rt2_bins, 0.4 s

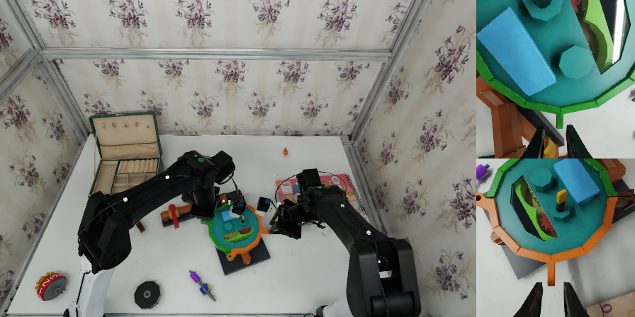R 274 -182 92, 9 55 -83, 98 -19 -1, 21. L 310 17 101, 2 -2 -100, -98 17 -2, 21. Camera -113 -62 867, 65 -1 -76, 0 -100 2

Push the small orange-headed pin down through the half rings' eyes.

0 128 128 128 128 128 128 195 127 128 128 128 129 127 194
